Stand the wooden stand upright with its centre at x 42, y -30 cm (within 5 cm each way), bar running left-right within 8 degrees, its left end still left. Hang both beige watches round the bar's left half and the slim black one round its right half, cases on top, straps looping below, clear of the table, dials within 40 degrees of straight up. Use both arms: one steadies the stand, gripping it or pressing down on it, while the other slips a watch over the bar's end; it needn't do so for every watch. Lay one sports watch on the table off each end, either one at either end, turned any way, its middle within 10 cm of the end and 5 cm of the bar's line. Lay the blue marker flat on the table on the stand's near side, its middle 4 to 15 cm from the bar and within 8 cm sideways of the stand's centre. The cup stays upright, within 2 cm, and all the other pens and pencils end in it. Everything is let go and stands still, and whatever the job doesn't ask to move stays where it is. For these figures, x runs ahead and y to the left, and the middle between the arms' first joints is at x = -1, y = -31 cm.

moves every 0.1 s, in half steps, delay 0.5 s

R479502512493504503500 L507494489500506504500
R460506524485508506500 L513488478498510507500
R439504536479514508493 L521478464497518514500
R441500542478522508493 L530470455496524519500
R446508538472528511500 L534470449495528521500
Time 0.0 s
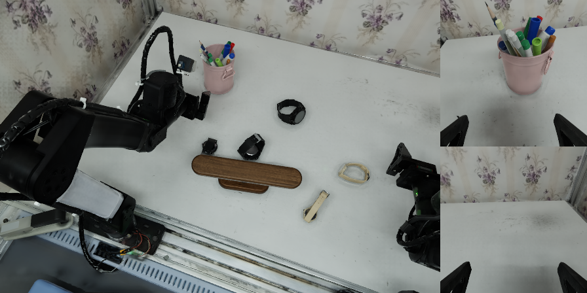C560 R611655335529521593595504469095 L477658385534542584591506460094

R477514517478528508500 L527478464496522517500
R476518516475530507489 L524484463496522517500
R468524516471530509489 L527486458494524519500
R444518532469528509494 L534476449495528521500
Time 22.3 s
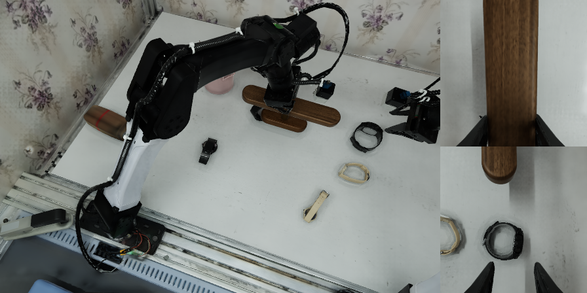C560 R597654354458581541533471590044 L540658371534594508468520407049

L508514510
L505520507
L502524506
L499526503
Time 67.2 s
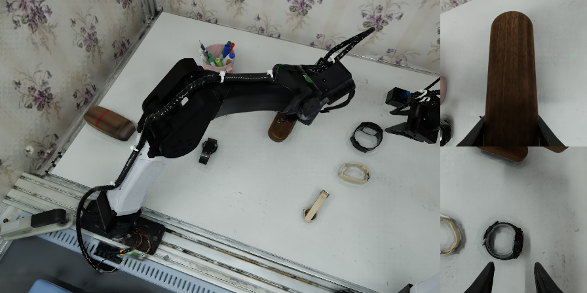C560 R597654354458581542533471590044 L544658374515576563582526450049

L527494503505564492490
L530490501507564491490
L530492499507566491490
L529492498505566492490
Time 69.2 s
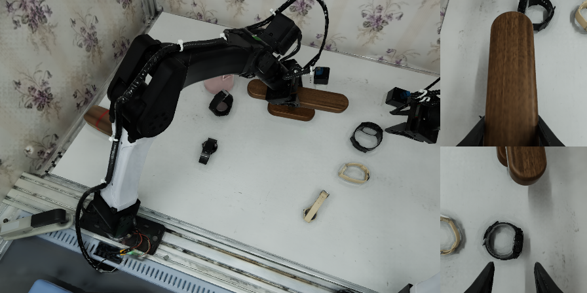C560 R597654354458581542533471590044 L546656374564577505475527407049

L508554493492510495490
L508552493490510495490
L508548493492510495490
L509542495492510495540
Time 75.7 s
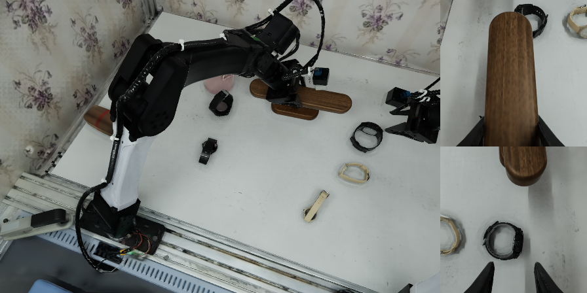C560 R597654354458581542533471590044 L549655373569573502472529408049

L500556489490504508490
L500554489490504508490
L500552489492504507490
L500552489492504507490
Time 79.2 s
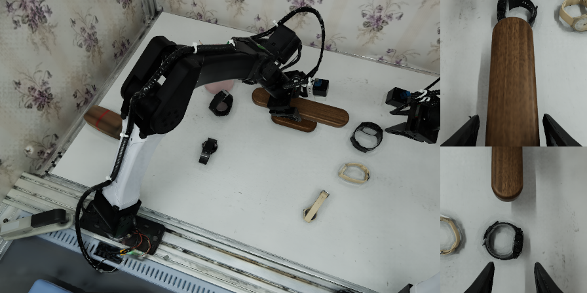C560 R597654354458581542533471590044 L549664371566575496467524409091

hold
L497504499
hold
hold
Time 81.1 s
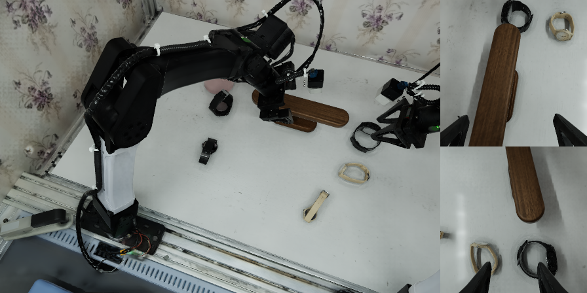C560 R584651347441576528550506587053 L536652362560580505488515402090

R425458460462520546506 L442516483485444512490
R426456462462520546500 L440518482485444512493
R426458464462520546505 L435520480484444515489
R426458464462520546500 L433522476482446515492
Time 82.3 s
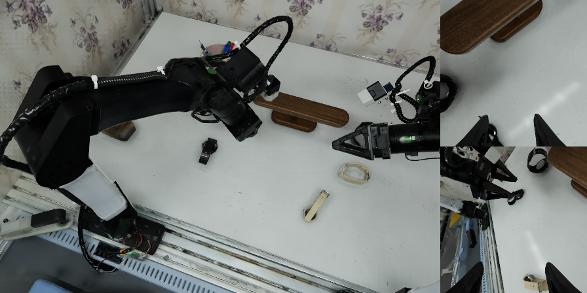C560 R552639329411541519545577545068 L508656350533591524563497422047

R491478510502502510500 L442520477487460518500
R493484505503500507500 L448518481489466517500
R492488501504498505500 L453516483491470516500
R493490498504498505500 L456516485490474514500
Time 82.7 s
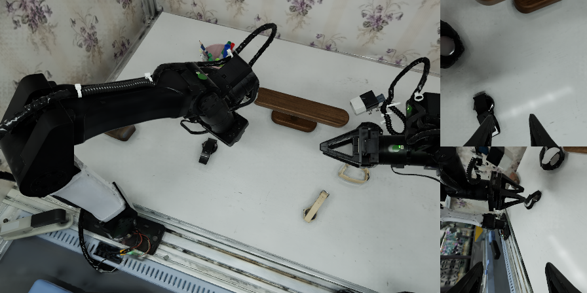C560 R546636326407531521536588532068 L500658346524594523579495439039

R493490498505496502500 L460514485492478514500
R495494498 L463514488492480514500
R497496499 L469512492494486513500
L469512492494486513500
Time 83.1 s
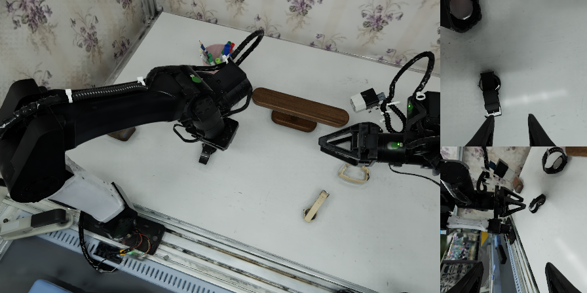C560 R545634328407528523534589530068 L493659343515597521590495456038

L469512492496486512500
L467512491494486513500
L470510494496488512500
L475508497496492512500
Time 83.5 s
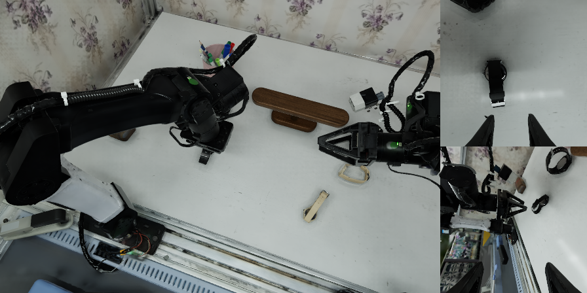C560 R545634327406526522532590531068 L491660341512597519593496463038

L478508500498494511500
L480508499498496511500
L481508501500498511500
L481508501500498511500
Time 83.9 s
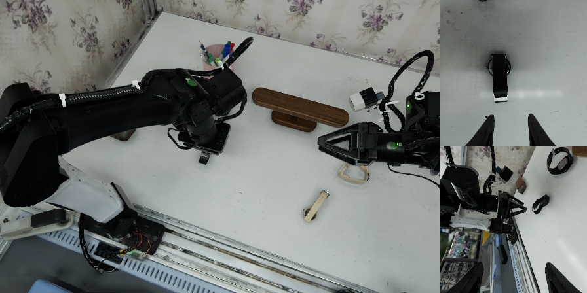C560 R545634327406526522532589532068 L489660340510598518595496468038

L485508501499498509500
L487506500498498507500
L492506501
L496506501
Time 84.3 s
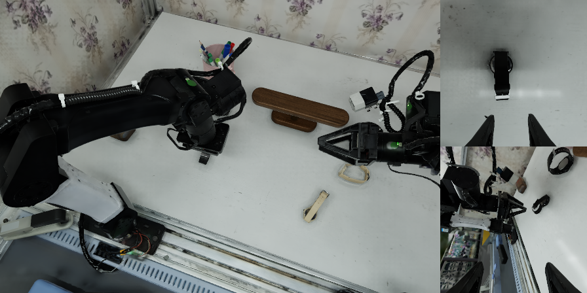C560 R545633327406526522532589532068 L488660339509598518595497469038

L500506500
L502504499
hold
hold
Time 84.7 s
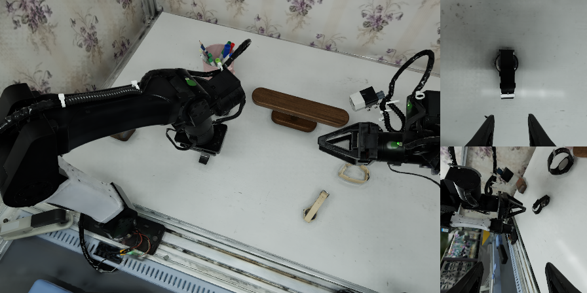C560 R545633327406526522532589532068 L486660340506598518595500470038

hold
L504510509
L505522519
L507534529
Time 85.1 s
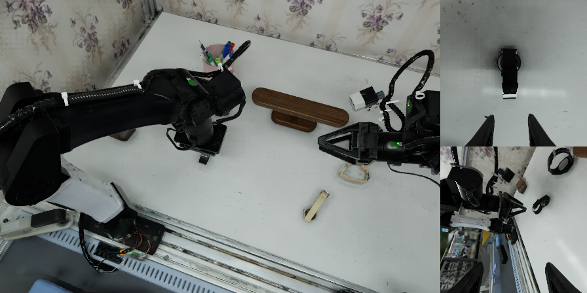C560 R545633327406526522532589533068 L486661340505598517595501470038

L509538531
L515534529502506495500
L517520521504508494500
L517518517504508494500
L515516511504506494500
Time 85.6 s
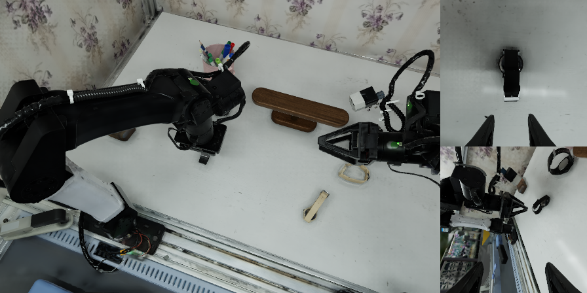C560 R545633327406526522532589533068 L485665342502599516596502472038

L512520510502506495500
L512520508502504495500
L512514508502504495500
L512514508502504495500
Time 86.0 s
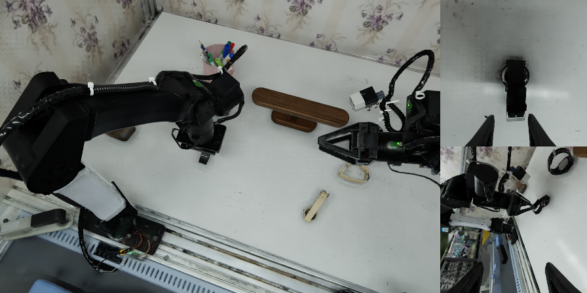C560 R545633327406526522532589533068 L486669344503599516596502471038

L512514508502504495500
L510514509502504495500
L509508507500504496500
L509502507502504495500
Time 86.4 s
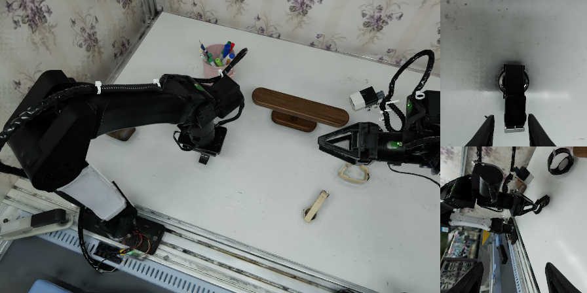C560 R545633327406526522532589533068 L486672345503599516596502471038

L510500505500504496500
L510500503500504496500
L510500503500504496495
L507500502500504496495
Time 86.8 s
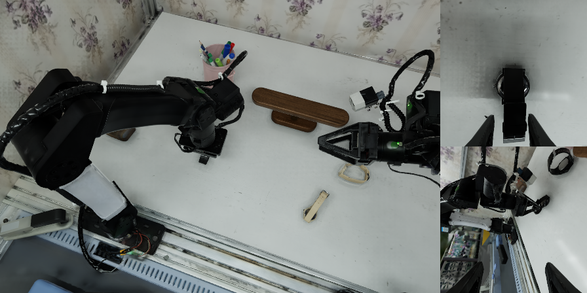C560 R545633327406526522532589533068 L486674345503599517596502471038

L506500500501502497492
L504500499499502498492
L502500499500500500492
L501500497500500500492
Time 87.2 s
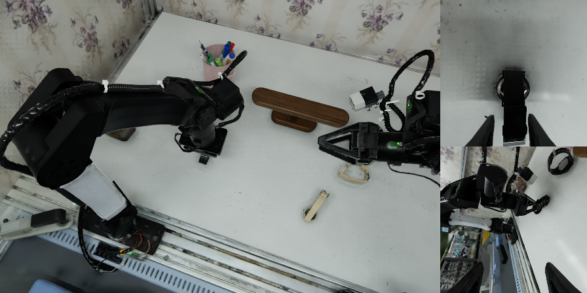C560 R545633327406526522532589533068 L487674346504598517595501470035

L500500500500500500492
L500500500500500500492
L500500500500500500492
L500500500500500500495
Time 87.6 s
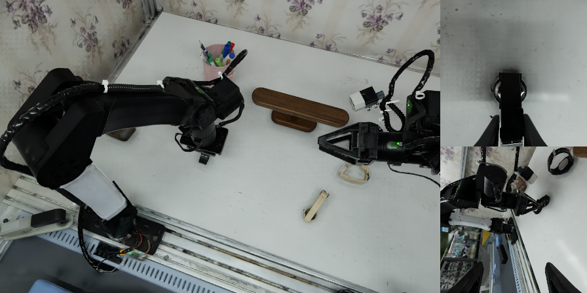C560 R545633327406526522532589533068 L487674346505598517595500469025

L500500500500500500495
L500500500500500500506
hold
hold
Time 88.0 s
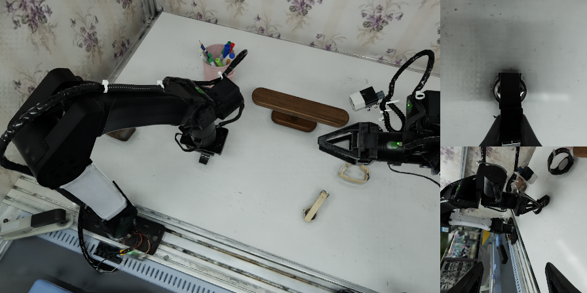C560 R545633327406526522532589532068 L487674346505598517595500469020

hold
R493500503493504509500 L500484500
R483498506486508518500 L500468500
R471500507476512528500 L509442495495500487500
R464488507473514536500 L521416494493500475500
R463470514477516541500 L531402491491500460500
R465456522479518542500 L536400487489502453500
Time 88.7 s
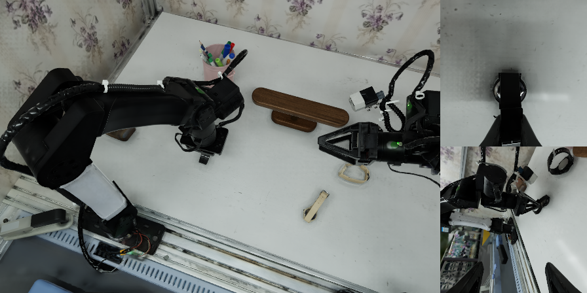C560 R545633328406526522532589532068 L487674346505598517595500469020

R467452521482518543500 L537410480484502451500
R467458521479520542500 L541416478482504447500
R479468517485516534500 L545420477481504445500
R490466512496514523500 L549418477483506442500
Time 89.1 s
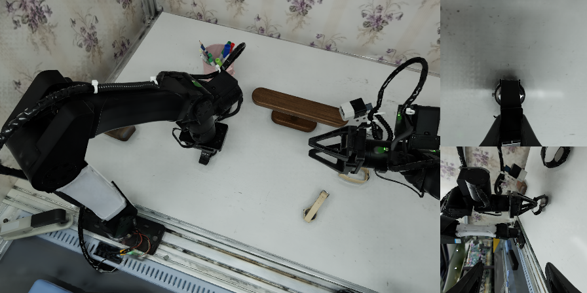C560 R540638328405518526522597512068 L489666346513598515595491470020

R503462507505510513500 L552420478484506442500
R503474503507508506500 L553422482486504439500
R503488497505506502500 L554426484487504437500
R503492497505504502500 L553432482485502437500
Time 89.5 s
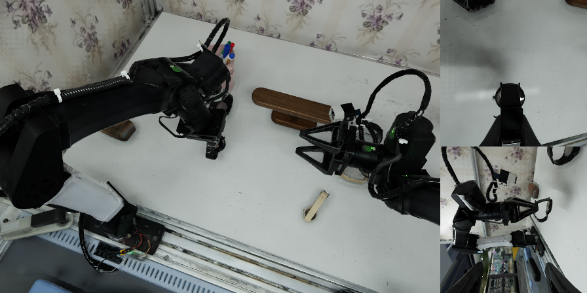C560 R534637330405506530505600496068 L493656344535593507591468474020

R502494495504504500500 L551438481483502438500
R501492497 L553436482485502437500
R501494497 L552434485486502435500
R499496498 L553432487488502434500
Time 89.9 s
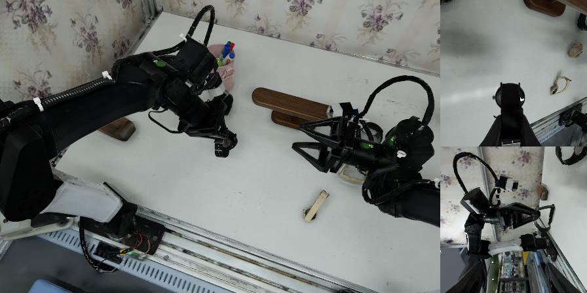C560 R534633332406501533500600496068 L499648341558582499579444477020

L551430489490502433500
L550428492490502433500
L548426492492504433500
L547424493494504434500
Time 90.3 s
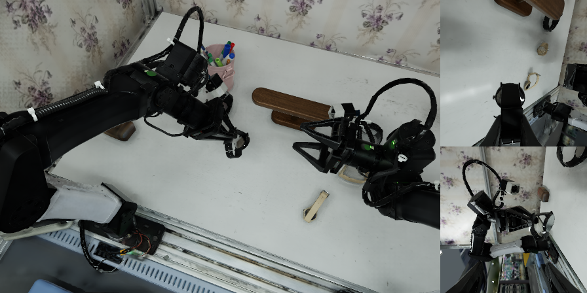C560 R534632332406500535499600498068 L505645337578562492561422486020

L539426496498504445500
L537426495502506450500
L534432494502506454500
L528442489501506457500
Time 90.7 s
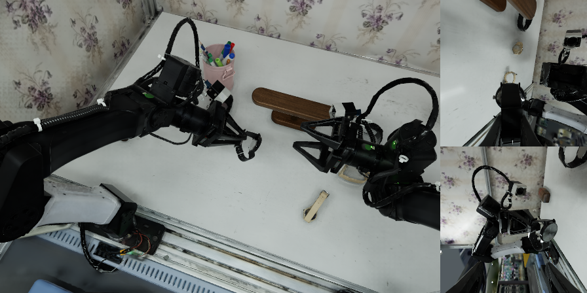C560 R534632331406500535499600498068 L509643336590543489543410496020

L524446489502506461500
L522442490505504462500
L520442490507504463500
L514446492508504469500
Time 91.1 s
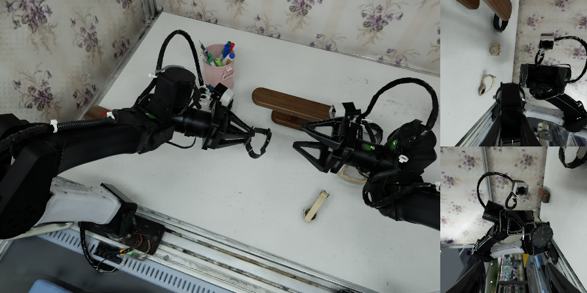C560 R534632331406500535499600498068 L514639335597522489522402503020

L509452496510502477500
L505456496510502481500
L502464495510502486500
L502472495509502490500
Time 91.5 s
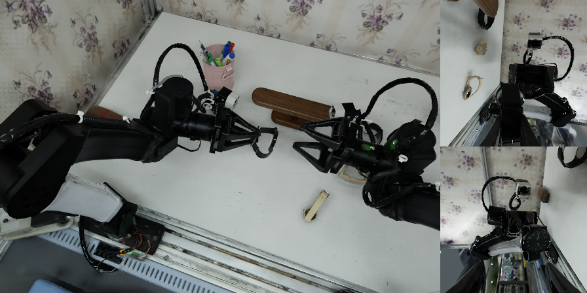C560 R534632331406500535499600498068 L517638334599510488511401506020

L502478495508502493500
L502482495506502493500
L501484497504502494500
L501488497
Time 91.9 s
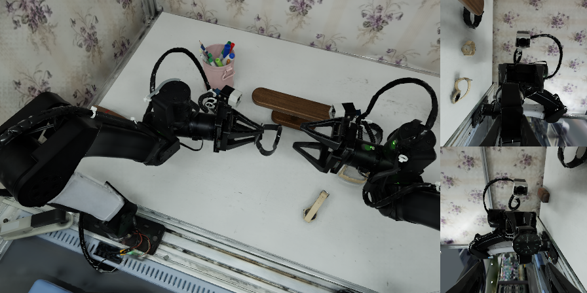C560 R534632331406500535499600498068 L517634334599504488504400505020

L500492500
L500496500
hold
hold
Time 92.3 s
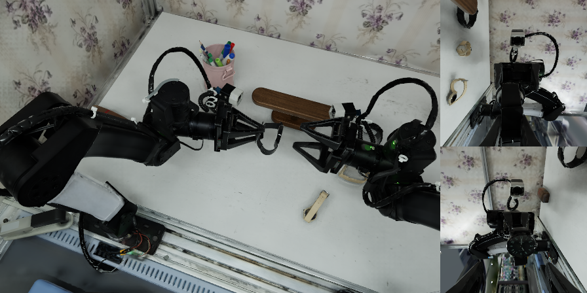C560 R534632331406500535499600498068 L518633334599502487502400503020

R488502502503496497500
R474504505505494496500
R465504509504494494500
R468500516505496496500
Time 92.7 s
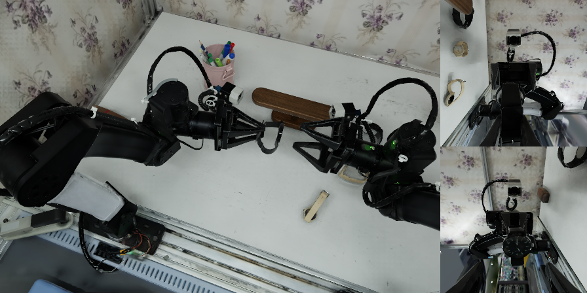C560 R534632331406500534500600498068 L518632334599501487501400503020

R474502523
R485506523501502497500
R487508522
R487506522
R484506521
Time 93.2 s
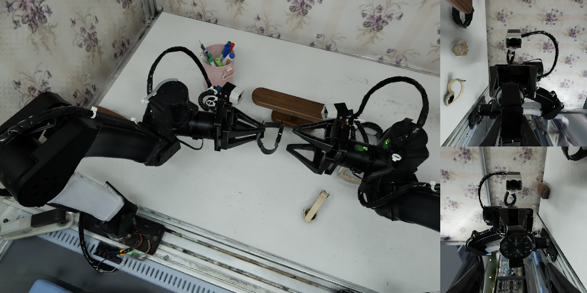C560 R529632330405501530501600500068 L518632333599501487501400503020

R487506522
R489504521
R491502521
R494502519
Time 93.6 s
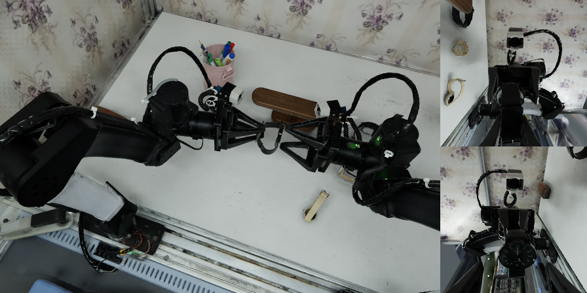C560 R526632331405502530502600501068 L518632334599501487501400503020

R496504519
R498504518
R499504515
R499504515499502498495
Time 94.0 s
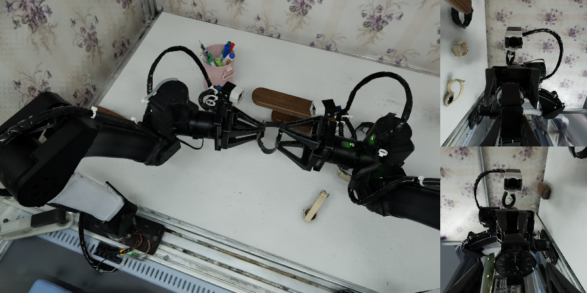C560 R524633332405502530502600501068 L518632334599501487501400502020

R499504515499502498495
R499504513500502500490
R500504506500502500490
R501502502500500500490
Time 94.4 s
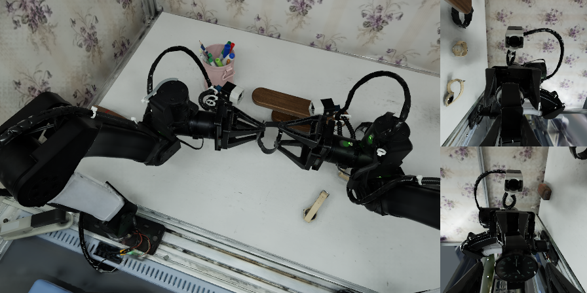C560 R524633332405502530502600501067 L518632334599501487501400503020

R500496500502500499490
R500496500503500501490
R500496500503500501490
R500496500502500499490
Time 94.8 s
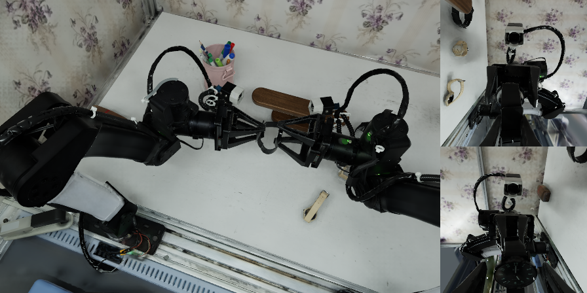C560 R524634334405503531503600500056 L518632334599501487501400503020

R500498500500500500490
R500498500500500500495
R499498498500500500495
R499498498500500500495
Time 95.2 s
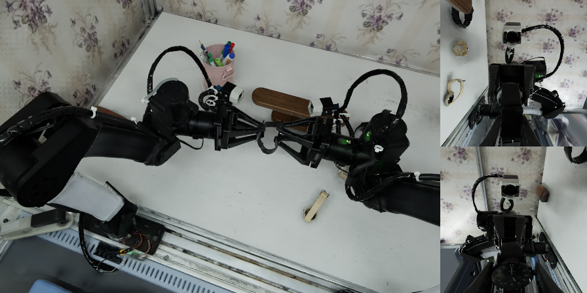C560 R524634334405503531503600501041 L518632334599501487501400503020

R500498500500500500505
hold
hold
L500500504
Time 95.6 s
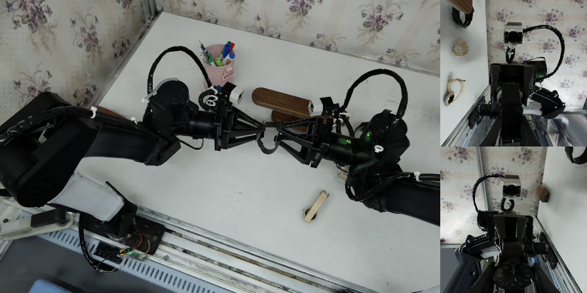C560 R524634334405503531503600501041 L518632334599501487501400503020

L497500510
L498500511
L497500514
L499502513
L499502509
L498502507502500499516
L496502506500500500516
L474504510500500500519
L451506512501500502509
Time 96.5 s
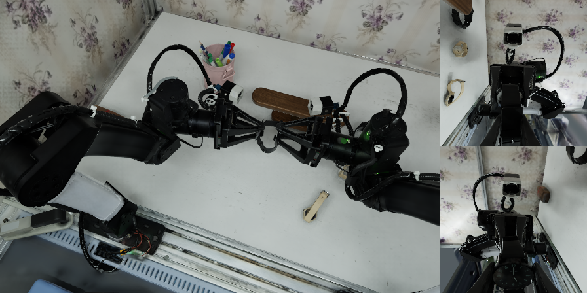C560 R523633334405503531503600501041 L517632335599501487501400503020

R513504500501502491500 L454508520510504505505
R522510502500504483500 L468516516518512508500
R538516505497506469500 L498528522528520513500
R551524511496510456500 L519528533535524514500
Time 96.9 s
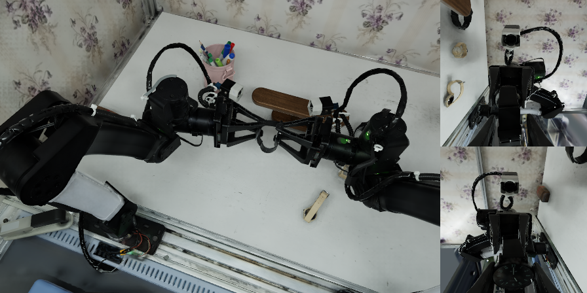C560 R523633334405503531503600500041 L517631336599500487501400502040

R557536510492510450500 L527536539539524517500
R559552503488510445500 L527546537539524519500
R561564498483510442500 L522554535540522521509
R564566493480510441500 L520560531538524522509
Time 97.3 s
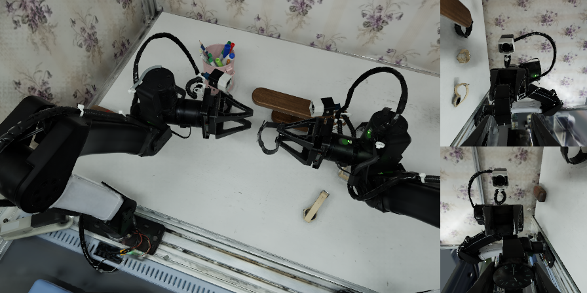C560 R526634334406509533509600500041 L511629340599502485500400491045

R566558492483510442500 L517564528538524522510
R566552494484510442500 L515566522536524523505
R568548494486510441500 L512568519538524522508
R570546497486512441500 L509566518539524524506
